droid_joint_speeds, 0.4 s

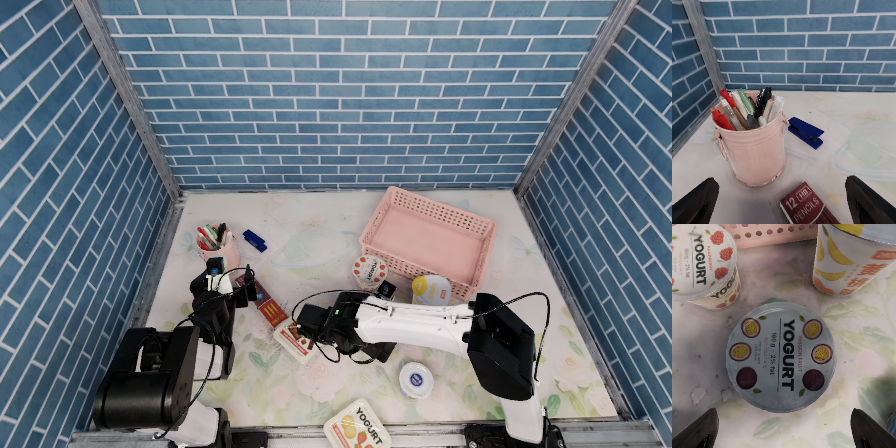R joints 67 117 89 -71 35 106, 229 -23 86, 46 -35 -82, -61 -79 0, 90. L joints 1 88 12 66 -5 1, 364 321 122, 98 9 -18, 9 -100 -3, 92. Camera -115 77 874, 64 -2 -77, -2 -100 1

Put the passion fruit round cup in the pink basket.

[-0.04, 0.08, -0.15, 0.25, 0.02, -0.04, 0.02, 0.00, 0.00, 0.00, 0.00, 0.00, 0.00, 0.00]
